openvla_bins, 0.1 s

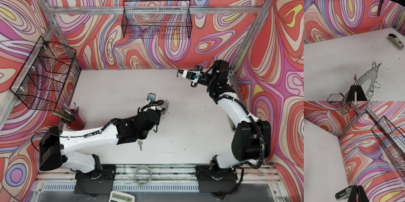R 144 -143 827, -86 -35 38, 27 -93 -24, 2. L 10 22 804, 29 -55 78, 95 26 -18, 2. Camera 937, -2 -56 -83

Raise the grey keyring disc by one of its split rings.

121 132 123 128 126 125 0 121 119 127 130 128 128 0
